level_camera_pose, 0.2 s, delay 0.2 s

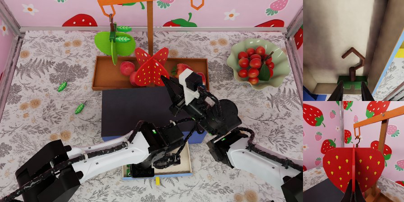R 33 600 351, -71 -12 70, 70 -1 71, 3. L -49 826 165, -19 98 -2, 7 0 -100, 29. Camera 867, -1 90 43, 100 1 0
R508650338429488570570499571003 L488707291481598498507500400029

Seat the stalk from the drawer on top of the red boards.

R508650338430488570570499571000 L488711291482598498507499400028
